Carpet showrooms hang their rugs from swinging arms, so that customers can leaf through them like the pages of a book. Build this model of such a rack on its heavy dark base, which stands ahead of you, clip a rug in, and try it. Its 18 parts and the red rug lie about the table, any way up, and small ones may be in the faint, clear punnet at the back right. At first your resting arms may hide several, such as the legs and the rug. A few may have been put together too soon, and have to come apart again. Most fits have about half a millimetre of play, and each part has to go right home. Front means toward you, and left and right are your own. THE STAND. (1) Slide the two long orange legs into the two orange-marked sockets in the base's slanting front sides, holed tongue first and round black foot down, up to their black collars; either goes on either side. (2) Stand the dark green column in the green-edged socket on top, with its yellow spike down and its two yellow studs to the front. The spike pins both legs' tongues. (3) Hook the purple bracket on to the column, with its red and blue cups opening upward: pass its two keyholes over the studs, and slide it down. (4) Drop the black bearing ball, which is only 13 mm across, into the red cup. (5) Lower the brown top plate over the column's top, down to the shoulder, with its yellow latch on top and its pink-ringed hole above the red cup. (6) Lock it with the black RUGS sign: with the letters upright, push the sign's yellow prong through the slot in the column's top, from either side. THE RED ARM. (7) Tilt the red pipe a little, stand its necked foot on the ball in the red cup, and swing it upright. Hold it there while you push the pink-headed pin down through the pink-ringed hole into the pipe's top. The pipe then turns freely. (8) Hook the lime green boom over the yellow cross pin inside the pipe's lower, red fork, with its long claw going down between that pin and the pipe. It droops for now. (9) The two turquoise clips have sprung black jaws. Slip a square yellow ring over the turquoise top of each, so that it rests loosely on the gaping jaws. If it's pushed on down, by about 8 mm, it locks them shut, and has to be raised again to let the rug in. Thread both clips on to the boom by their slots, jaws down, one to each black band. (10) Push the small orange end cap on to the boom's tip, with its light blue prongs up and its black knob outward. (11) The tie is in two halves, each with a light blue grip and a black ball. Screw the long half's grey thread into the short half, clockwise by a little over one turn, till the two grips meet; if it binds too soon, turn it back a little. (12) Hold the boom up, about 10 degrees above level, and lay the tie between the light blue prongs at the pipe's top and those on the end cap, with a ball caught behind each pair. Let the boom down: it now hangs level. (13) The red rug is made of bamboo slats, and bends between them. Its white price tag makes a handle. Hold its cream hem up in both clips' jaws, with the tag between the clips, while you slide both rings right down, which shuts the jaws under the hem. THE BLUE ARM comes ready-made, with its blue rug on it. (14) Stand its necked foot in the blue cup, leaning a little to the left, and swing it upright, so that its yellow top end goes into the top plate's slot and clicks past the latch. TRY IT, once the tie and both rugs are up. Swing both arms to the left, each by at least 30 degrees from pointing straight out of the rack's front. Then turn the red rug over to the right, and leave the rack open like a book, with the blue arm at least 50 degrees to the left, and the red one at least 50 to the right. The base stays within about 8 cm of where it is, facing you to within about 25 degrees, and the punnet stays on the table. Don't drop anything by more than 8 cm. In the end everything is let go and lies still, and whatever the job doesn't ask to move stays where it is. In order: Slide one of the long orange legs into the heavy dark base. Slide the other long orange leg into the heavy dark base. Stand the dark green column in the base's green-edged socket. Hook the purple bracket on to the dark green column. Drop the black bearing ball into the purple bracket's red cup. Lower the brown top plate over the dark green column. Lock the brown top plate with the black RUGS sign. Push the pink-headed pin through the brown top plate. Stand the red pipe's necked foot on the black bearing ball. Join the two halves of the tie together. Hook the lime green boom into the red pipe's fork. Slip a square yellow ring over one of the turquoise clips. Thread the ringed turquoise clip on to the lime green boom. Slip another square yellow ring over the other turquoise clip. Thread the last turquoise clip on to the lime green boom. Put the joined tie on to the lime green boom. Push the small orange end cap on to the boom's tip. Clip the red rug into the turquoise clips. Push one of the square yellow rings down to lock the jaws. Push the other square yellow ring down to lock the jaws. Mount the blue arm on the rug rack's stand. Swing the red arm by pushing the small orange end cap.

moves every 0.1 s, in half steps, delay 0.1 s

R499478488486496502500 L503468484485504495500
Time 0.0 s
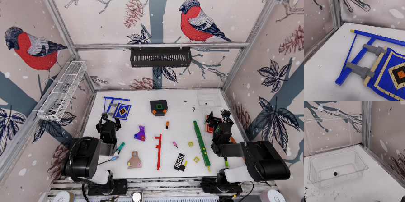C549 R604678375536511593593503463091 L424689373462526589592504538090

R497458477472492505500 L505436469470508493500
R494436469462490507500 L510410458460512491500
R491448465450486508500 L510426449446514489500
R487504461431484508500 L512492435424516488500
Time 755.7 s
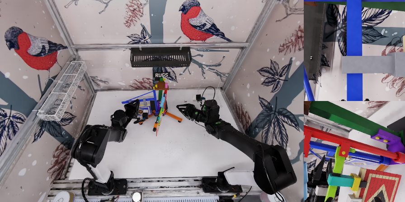C549 R536660374425528560546587516037 L476664391544494590509600502014

L512492503496502509490
L512492503496502509490
L513492501496500509490
L513492501498500510490
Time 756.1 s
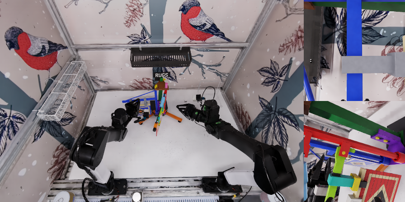C549 R536660374425528560546587516037 L478663391544497590505600501014

L514490502498500510490
L514490502498502510490
L514490502498502510490
L516490503498500510490
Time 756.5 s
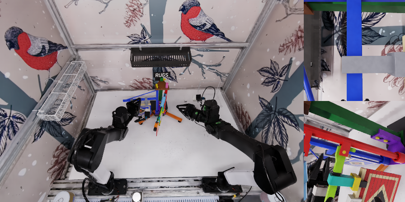C549 R536660374425528560546587516037 L479662391544500590500600500014

L514490502498500510490
L514490502498500510490
L512494503499500508490
L510496502
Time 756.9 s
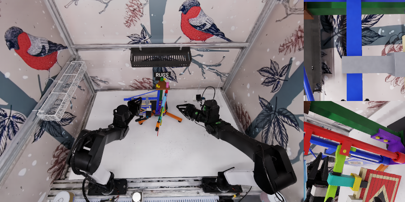C549 R536660374425528560546587516037 L481660392544503590496600499014

L510496502
L510496502
L510496502
L511498500
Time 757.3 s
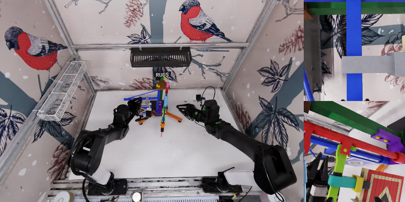C549 R536660374425528560546587516037 L481660392544503590495600499014

L509498500
L509498500
L508498501
L508496501
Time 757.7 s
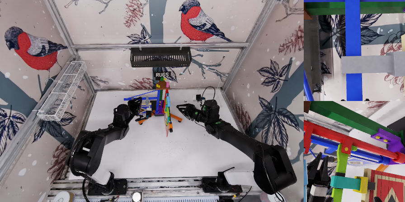C549 R536660374425528560546587516037 L481660392543504590494600498014

L508498501
L508498501
L506498501
L506498501
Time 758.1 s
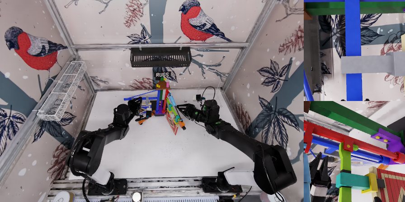C549 R536660374425528560546587516037 L481660392543504590494600498014

L506498501
L506498501
L506498501
L506498501
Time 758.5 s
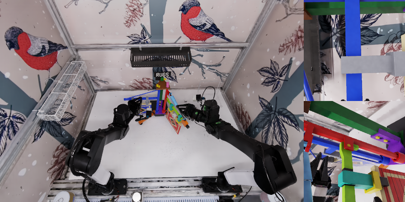C549 R536660374425528560546587516037 L481660392543504590494600498014

L506498501
L508498501
L506498501
L506498501
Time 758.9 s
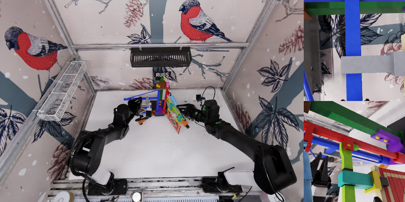C549 R536660374425528560546587516037 L481660392543504590494600498014

L506498501
L506498501
L506498501
L506498501
L506498501
L506498501
L506498501
L506498501
L506498501
L500500504501506498490
L494500508502508496490
L492502514501514494490
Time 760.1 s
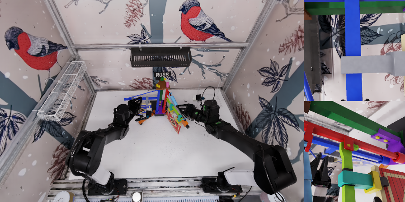C549 R536660374425528560546587516037 L481660392543505590494600498014

L491504516500518491490
R514500502 L494506517500522491490
R528498506 L494506517500522491490
R537498506 L495506520499524493490
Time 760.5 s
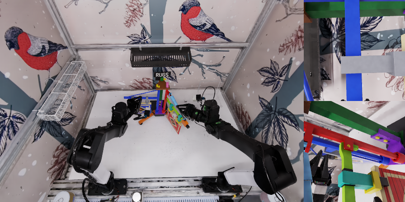C549 R537660374425528560546587516037 L481660394551504586494600499014

R540498503 L495504520499524493490
R524498495 L496504514499518493490
R521496492 L495504506499510493490
R519494491 L494504504499504493490
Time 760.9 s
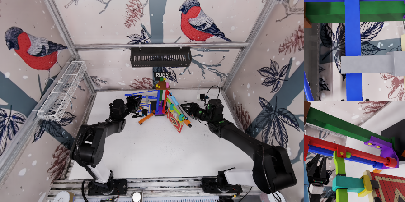C549 R542661376426528562546587515037 L481661396559504580494600499014

R523492493 L495504502499502493490
R515490491 L493504501499502493490
R513488491 L493504501499502493490
R515488491 L495502502499502493490
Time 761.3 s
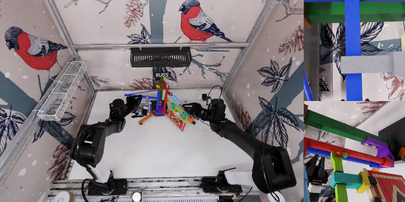C549 R545661376426529561546588515037 L481661396560504580494600499014

R519486493 L495502502499502493490
R520486494 L495502502
R515486491
R509486491
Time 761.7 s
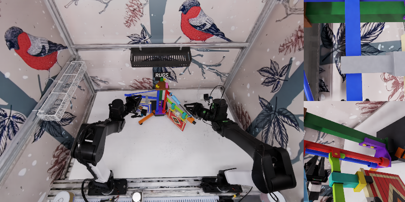C549 R548661377426529561546588514037 L480661397561503579496600499014

R502484490
R501484492
R501486492
R502486495
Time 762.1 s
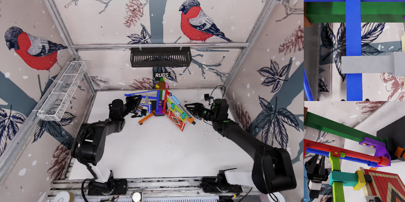C549 R548661376426529560546588515037 L480661397561503579497600499014

R501490498
R500494500
hold
hold
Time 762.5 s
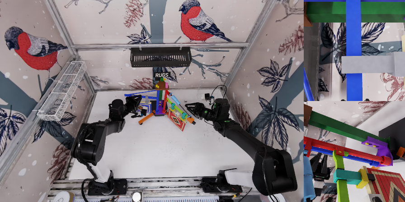C549 R548660375425528560546587516037 L480661397561503579497600499014

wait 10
L500498500499498502518
L500500500499498502518
L500498500500500500516
L502482501507500499500
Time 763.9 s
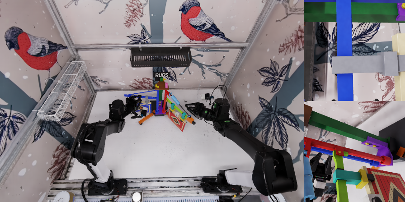C549 R548659375425528560546587516037 L480663396561506579497600495031

L492480488507500499500
L483480475507500499500
L483480475507500499500
L481478474507500499500
